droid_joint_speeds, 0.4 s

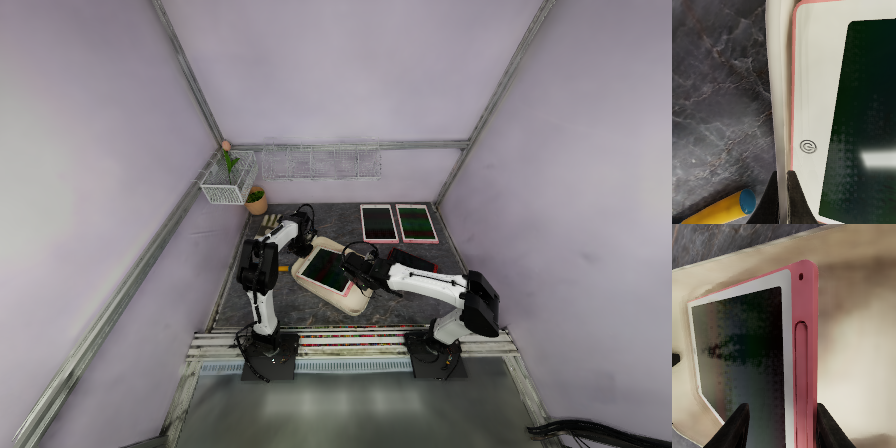R joints 60 91 65 -40 18 92, 230 -12 124, 46 19 -87, -49 -76 -43, 46. L joints -14 112 83 -60 1 18, 355 213 58, -1 -4 -100, -53 -85 3, 3. Camera -110 62 879, 63 -1 -78, -1 -100 0

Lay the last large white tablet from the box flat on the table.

[-0.03, -0.23, -0.65, 1.01, -0.06, -0.03, 0.51, 0.00, 0.00, 0.00, 0.00, 0.00, 0.00, 1.00]
